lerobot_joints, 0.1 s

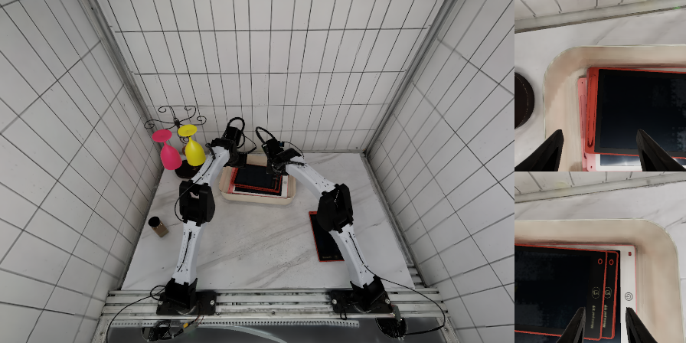R joints 32 142 135 -56 20 34, 528 -44 117, 54 -6 -84, -12 -99 -1, 37. L joints -16 142 138 -59 -4 -9, 565 155 118, 44 -7 -90, -13 -99 1, 67. Camera -119 51 892, 63 0 -77, -1 -100 -1
{"right_j1.pos": 31.6, "right_j2.pos": 142.1, "right_j3.pos": 135.2, "right_j4.pos": -55.6, "right_j5.pos": 20.0, "right_j6.pos": 34.2, "right_grip.pos": 40, "left_j1.pos": -16.0, "left_j2.pos": 142.0, "left_j3.pos": 137.6, "left_j4.pos": -59.4, "left_j5.pos": -4.2, "left_j6.pos": -9.0, "left_grip.pos": 73}

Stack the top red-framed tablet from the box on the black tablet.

{"right_j1.pos": 31.2, "right_j2.pos": 146.7, "right_j3.pos": 137.3, "right_j4.pos": -54.6, "right_j5.pos": 18.9, "right_j6.pos": 34.3, "right_grip.pos": 40, "left_j1.pos": -15.2, "left_j2.pos": 147.9, "left_j3.pos": 141.7, "left_j4.pos": -58.8, "left_j5.pos": -3.7, "left_j6.pos": -8.9, "left_grip.pos": 73}
